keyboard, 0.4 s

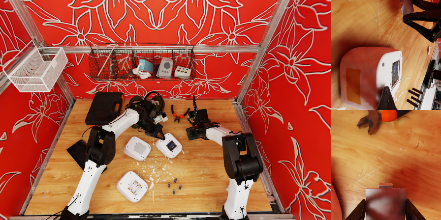R 157 827 559, -18 86 48, 95 2 33, 53. L -10 808 516, 68 69 -22, 54 -69 -49, 0. Camera 873, 0 75 67, 100 0 0

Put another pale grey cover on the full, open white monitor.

R> a36 r11 s42 i6 q9 j3 x41
